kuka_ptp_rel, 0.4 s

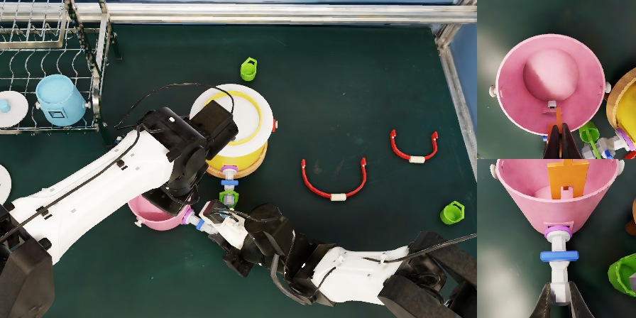R joints 49 96 27 30 -7 -6, 236 -5 33, 42 66 -63, 85 -53 0, 19. L joints -43 111 92 -69 -10 -100, 292 73 111, 14 12 -98, 84 -55 5, 4. Camera -4 4 866, 43 -6 -90, -3 -100 5

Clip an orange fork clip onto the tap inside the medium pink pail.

R: GRIP(5.1)
L: PTP_REL {A1 0.02, A2 0.53, A3 0.64, A4 -0.77, A5 0.12, A6 -0.09}
L: GRIP(0.0)
